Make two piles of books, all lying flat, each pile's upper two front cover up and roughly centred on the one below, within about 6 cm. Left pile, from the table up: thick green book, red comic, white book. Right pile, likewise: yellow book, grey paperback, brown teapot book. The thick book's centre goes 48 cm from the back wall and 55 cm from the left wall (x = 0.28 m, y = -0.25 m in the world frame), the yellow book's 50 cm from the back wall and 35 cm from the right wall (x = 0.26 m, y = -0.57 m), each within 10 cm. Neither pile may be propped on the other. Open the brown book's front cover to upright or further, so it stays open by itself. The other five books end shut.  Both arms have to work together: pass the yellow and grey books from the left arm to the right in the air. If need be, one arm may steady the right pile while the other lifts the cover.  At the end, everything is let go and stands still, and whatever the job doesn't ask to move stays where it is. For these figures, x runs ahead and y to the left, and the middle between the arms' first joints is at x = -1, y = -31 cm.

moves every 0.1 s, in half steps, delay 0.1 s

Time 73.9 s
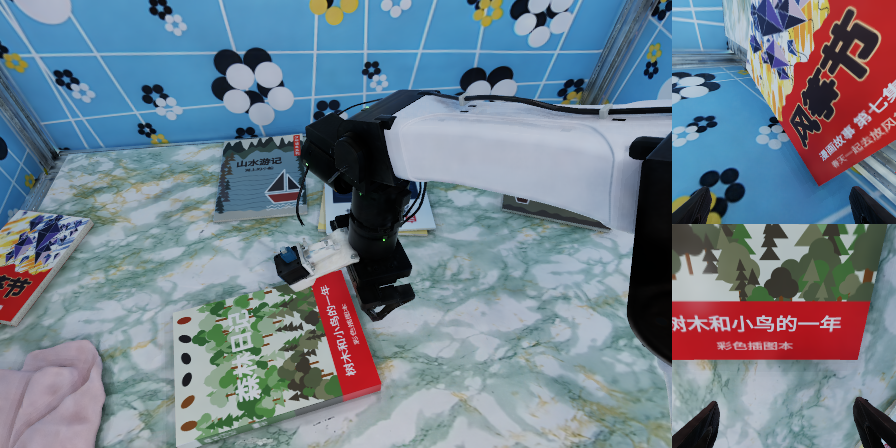C549 R503625328494600493472505596093 L348624329475553581515585449093

hold
L502510500
L500518500
L500526500
L500530500
L500528500
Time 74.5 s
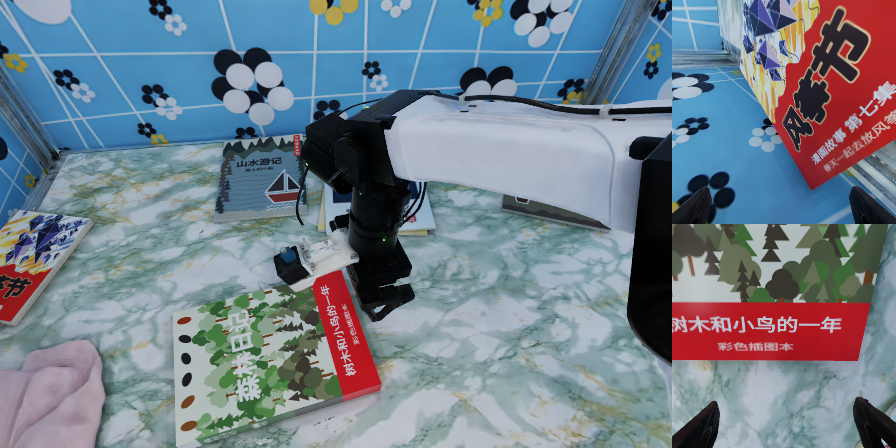C549 R503625328494600493472505596093 L348626329476555580516584448093

L502526500
L504528498
L504530498
L504530498
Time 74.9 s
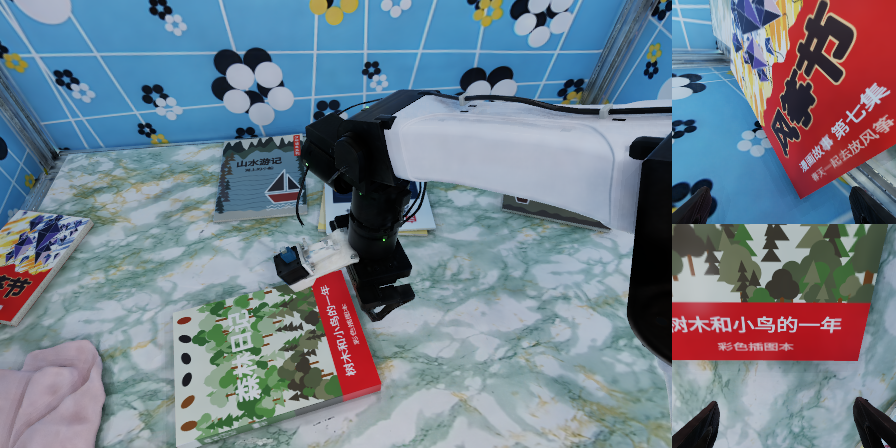C549 R503625328494600493472505596093 L348631329475555580516584448093

L502530498
L504526502
L503522506
L507520515
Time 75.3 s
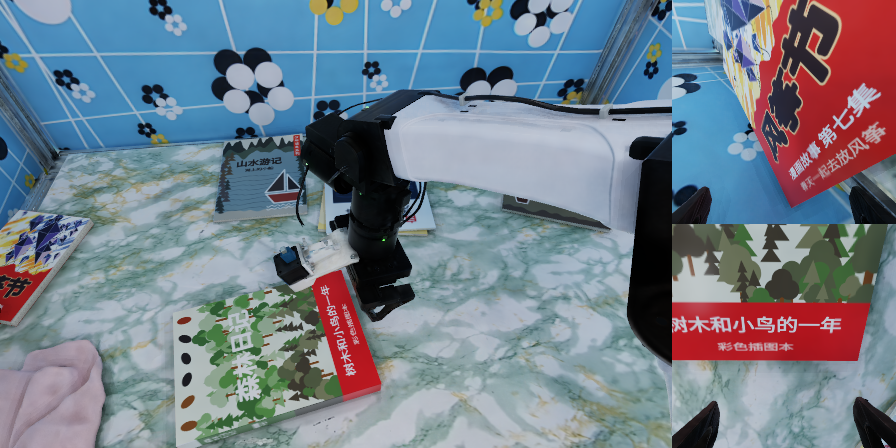C549 R503625328494600493472505596093 L347633330475553581515585449093

L508520521
L508518527
L505518531496498496500
L507518531495498493500
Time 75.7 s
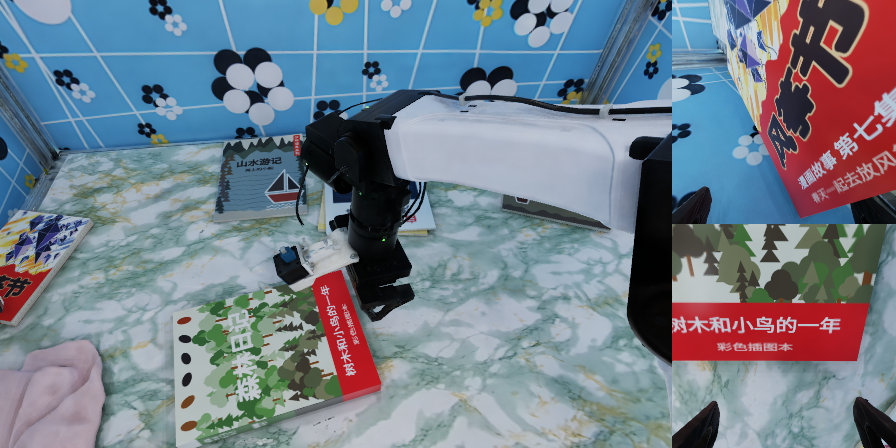C549 R503625328494600493472505596093 L346633332474551582513586450093

L507516529495496493500
L508500521497496494500
L507486511498496496500
L509468507504498496500
